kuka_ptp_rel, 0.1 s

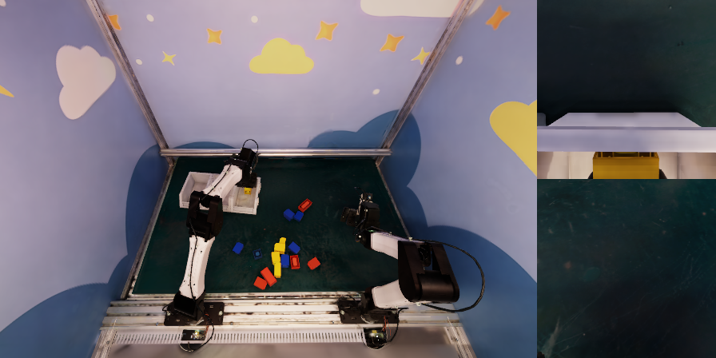R joints -2 86 29 20 10 8, 369 -350 63, 76 -20 -62, -27 -96 -2, 97. L joints -17 138 122 -51 -4 -11, 532 143 70, 38 -4 -92, -11 -99 0, 31. Camera -113 48 908, 63 -1 -78, -1 -100 0

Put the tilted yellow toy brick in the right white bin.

L: PTP_REL {A1 -0.02, A2 -0.06, A3 -0.11, A4 0.04, A5 -0.01, A6 -0.02}
L: GRIP(0.0)
